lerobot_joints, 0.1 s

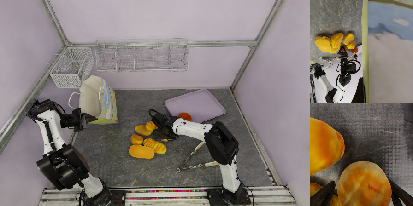R joints 46 118 84 -41 11 36, 328 -8 25, 31 4 -95, 15 -99 1, 96. L joints 34 91 89 -86 53 -60, 304 352 254, 46 -65 -60, 88 23 42, 2. Camera -121 57 881, 64 -1 -77, -2 -100 0
{"right_j1.pos": 46.3, "right_j2.pos": 118.1, "right_j3.pos": 83.8, "right_j4.pos": -41.5, "right_j5.pos": 11.3, "right_j6.pos": 35.8, "right_grip.pos": 99, "left_j1.pos": 34.4, "left_j2.pos": 91.2, "left_j3.pos": 89.1, "left_j4.pos": -86.1, "left_j5.pos": 53.1, "left_j6.pos": -60.1, "left_grip.pos": 2}

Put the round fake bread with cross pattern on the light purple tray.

{"right_j1.pos": 46.0, "right_j2.pos": 118.1, "right_j3.pos": 82.8, "right_j4.pos": -40.9, "right_j5.pos": 11.1, "right_j6.pos": 35.6, "right_grip.pos": 99, "left_j1.pos": 34.4, "left_j2.pos": 91.2, "left_j3.pos": 89.1, "left_j4.pos": -86.1, "left_j5.pos": 53.1, "left_j6.pos": -60.1, "left_grip.pos": 0}
